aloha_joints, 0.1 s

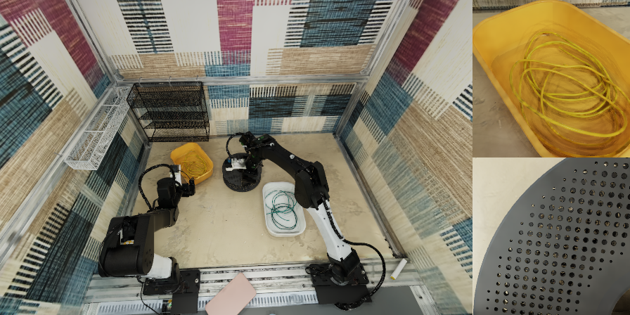R joints 34 139 129 -68 -17 -55, 410 19 78, -1 35 -94, 100 -1 -2, 92. L joints 1 84 24 35 4 2, 388 301 107, 90 -5 -42, -6 -100 -1, 92. Camera -117 59 869, 63 -1 -78, -4 -100 -2
[0.016, 1.458, 0.423, 0.615, 0.077, 0.042, 1.00, 0.585, 2.434, 2.259, -1.192, -0.295, -0.963, 1.00]

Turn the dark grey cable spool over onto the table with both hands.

[0.016, 1.458, 0.423, 0.615, 0.077, 0.042, 1.00, 0.603, 2.441, 2.224, -1.134, -0.294, -0.943, 1.00]
